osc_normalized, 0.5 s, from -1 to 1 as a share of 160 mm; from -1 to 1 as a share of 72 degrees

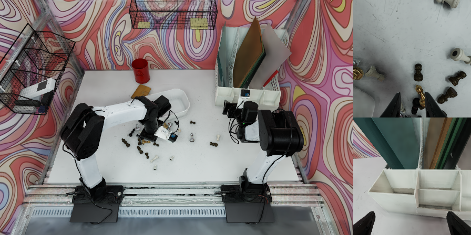R 413 -306 96, 94 6 -32, 2 -99 -11, 90. L 241 84 59, 2 -1 -100, -92 40 -2, 33. Camera -196 -28 879, 56 1 -83, 0 -100 -1

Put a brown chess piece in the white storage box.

[0.000, 0.000, 0.000, 0.000, 0.000, 0.000, -1.00, -0.004, -0.012, -0.052, -0.005, -0.005, 0.006, 0.28]
